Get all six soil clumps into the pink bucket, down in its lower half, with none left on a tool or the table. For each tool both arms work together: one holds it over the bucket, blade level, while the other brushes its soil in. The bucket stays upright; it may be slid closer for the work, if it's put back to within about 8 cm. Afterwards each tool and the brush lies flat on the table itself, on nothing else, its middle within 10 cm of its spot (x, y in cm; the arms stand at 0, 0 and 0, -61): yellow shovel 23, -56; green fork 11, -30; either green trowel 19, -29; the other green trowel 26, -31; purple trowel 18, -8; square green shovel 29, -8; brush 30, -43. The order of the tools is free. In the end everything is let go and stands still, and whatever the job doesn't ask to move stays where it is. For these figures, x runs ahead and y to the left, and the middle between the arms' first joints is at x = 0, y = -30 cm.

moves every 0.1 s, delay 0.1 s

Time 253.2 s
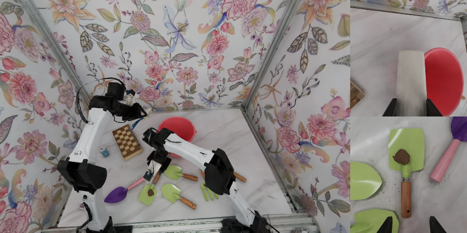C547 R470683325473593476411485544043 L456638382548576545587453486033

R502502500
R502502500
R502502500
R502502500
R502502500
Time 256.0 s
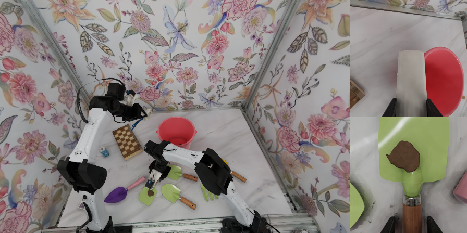C547 R469704323473593475411486544035 L455638382548576544587453487033

R498502501501500500495
hold
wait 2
R499501501501500500493
R499500501500500500493
hold
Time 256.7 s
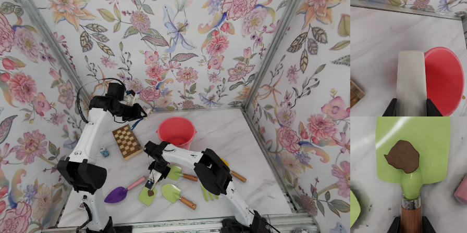C547 R468705324473593476411486544024 L455638382548576544587453487033

hold
hold
hold
R500500500500500500478
R500500500500500500478
R500500500500500500479
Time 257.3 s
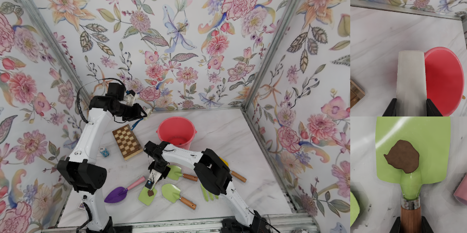C547 R468705324473593476411486544022 L455638382548576544587453487033

R500500500500500500479
R500500500500500500480
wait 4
R500496500
R500492499
R496488494500503500490
R491485489500506500490
R483484479500512501490
R477483472501517501490
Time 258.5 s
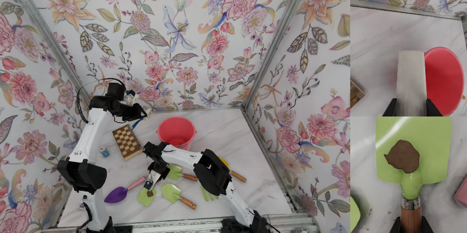C547 R467705322474594476413488547022 L455638382548576544587453487033

R481483478502515502490
R482483480502515503490
R484484486503516504490
R485484488503516504490
R487485492503514504490
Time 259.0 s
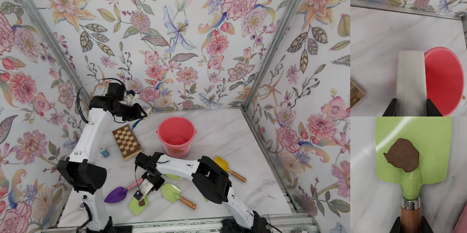C547 R461705311473594480421490560021 L455638382548576544587453487033

R487487492503511504490
R490488494503509504490
R492489495503508504490
R494490495503507504490
R495490496503505504490
